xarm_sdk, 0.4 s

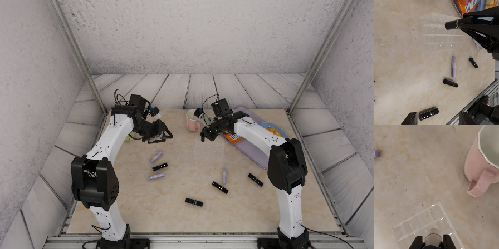R 461 -16 142, 35 50 -80, 81 -59 -1, 19. L 373 150 221, 16 -66 -74, -9 -75 65, 38. Camera -135 61 887, 66 0 -75, 0 -100 0
right.set_servo_cartesian([461.0, -15.8, 141.9, -179.3, -37.3, 53.7])
right.set_gripper_position(176)
left.set_servo_cartesian([373.2, 149.7, 220.6, 138.5, -10.3, 1.9])
left.set_gripper_position(343)

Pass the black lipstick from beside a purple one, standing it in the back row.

right.set_servo_cartesian([464.2, -14.8, 147.0, -179.7, -38.0, 53.4])
right.set_gripper_position(0)
left.set_servo_cartesian([370.6, 156.3, 207.7, 140.9, -9.6, 1.2])
left.set_gripper_position(349)
